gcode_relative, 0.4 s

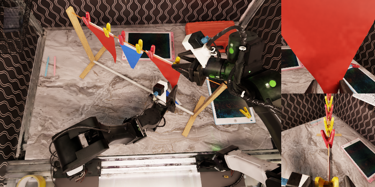R 292 -97 365, 48 77 -43, 85 -53 -1, 42. L 286 -101 188, 84 -54 2, -53 -80 28, 31. Camera -7 29 866, 37 -1 -93, -4 -100 -1

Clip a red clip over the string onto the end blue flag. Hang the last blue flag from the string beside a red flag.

T1 G91 G1 X4.7 Y-30.6 Z30.0 A-2.6 B0.3 C-1.8 S41.9
T2 G91 G1 X0.0 Y0.0 Z0.0 A0.0 B0.0 C0.0 S48.4
